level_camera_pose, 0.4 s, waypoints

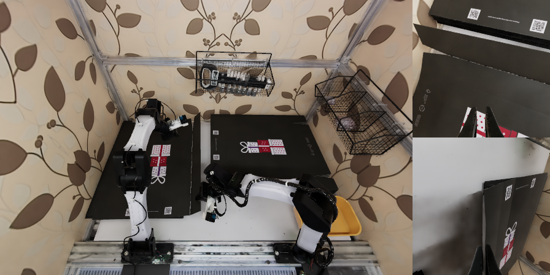R -28 802 322, -66 75 -1, -75 -66 -2, 2. L -144 719 617, 48 82 32, 31 18 -93, 9. Camera 885, 1 77 64, 100 -1 0
R493701330434575499425434498002 L464680404548582532531518407009

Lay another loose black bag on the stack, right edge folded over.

R487702331433574497426433499000 L464680404548582532531518407008
